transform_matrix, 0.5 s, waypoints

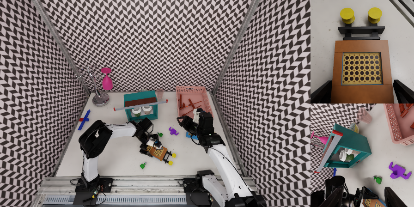R 297 -202 207, 71 50 -50, -8 -65 -76, 63. L 200 -39 20, -32 -57 -75, -87 49 0, 91. Camera -119 -55 878, 64 1 -77, 0 -100 -1
right matrix: 0.704 -0.082 0.706 0.297 -0.576 -0.647 0.499 -0.202 0.416 -0.758 -0.503 0.207; gripper: 0.063
left matrix: -0.374 -0.871 -0.320 0.200 -0.655 0.492 -0.574 -0.039 0.657 -0.005 -0.754 0.020; gripper: 0.091

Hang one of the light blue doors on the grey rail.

right matrix: 0.704 -0.083 0.705 0.297 -0.576 -0.647 0.499 -0.202 0.415 -0.758 -0.504 0.207
left gripper: 0.045
